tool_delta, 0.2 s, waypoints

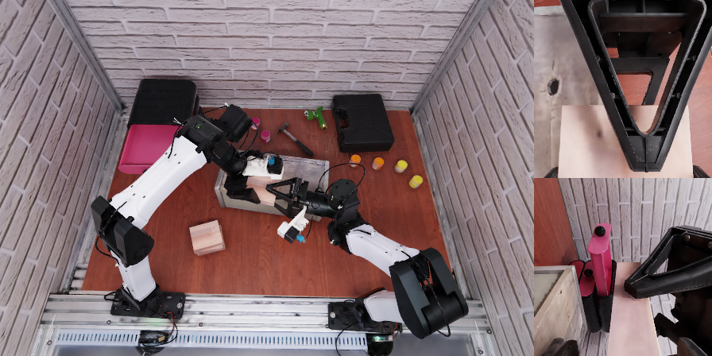R 19 736 356, -97 1 24, -1 -100 2, 60. L -14 724 371, 55 82 -14, -22 -1 -97, 72. Camera 961, 1 88 48, 100 -1 0

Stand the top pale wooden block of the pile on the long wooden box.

R500501501500500500499 L498500502500499499483
